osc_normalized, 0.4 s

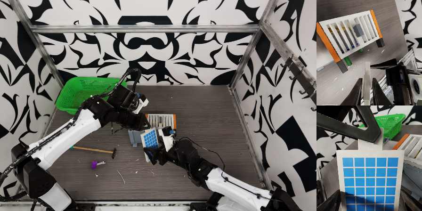R 229 -44 177, 56 77 -32, 67 -64 -37, 83. L 284 -17 238, 15 -61 -77, -41 -75 52, 14. Camera -108 -57 884, 62 -1 -79, -1 -100 1

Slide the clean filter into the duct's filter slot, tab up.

[0.000, 0.000, 0.000, 0.000, 0.004, 0.001, -0.05, 0.000, 0.000, 0.000, 0.003, -0.004, -0.001, 1.00]
